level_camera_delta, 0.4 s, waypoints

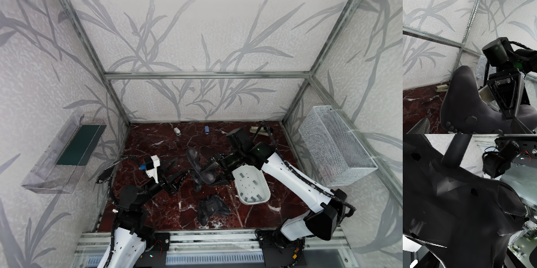R 22 585 253, -86 30 -42, 50 70 -52, 58. L -80 565 288, 78 -18 60, 53 -34 -78, 80. Camera 912, 0 79 62, 100 0 0

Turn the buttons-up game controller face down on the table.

R533540555527491478458 L505505504493500499501
